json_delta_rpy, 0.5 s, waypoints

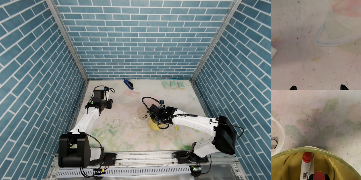R 247 -111 121, 50 -13 -85, -15 -99 6, 11. L 362 273 154, 65 -14 -74, -19 -98 1, 49. Camera -121 89 876, 64 -3 -77, -2 -100 1

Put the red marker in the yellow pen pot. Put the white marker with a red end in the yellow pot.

{"right": {"position": {"x": 8.4, "y": 4.5, "z": 11.8}, "rotation": {"roll": 2.2, "pitch": -3.9, "yaw": -1.1}, "grip": 0.24}, "left": {"position": {"x": 2.7, "y": 3.2, "z": 9.7}, "rotation": {"roll": 0.2, "pitch": -2.5, "yaw": -0.9}, "grip": 0.54}}
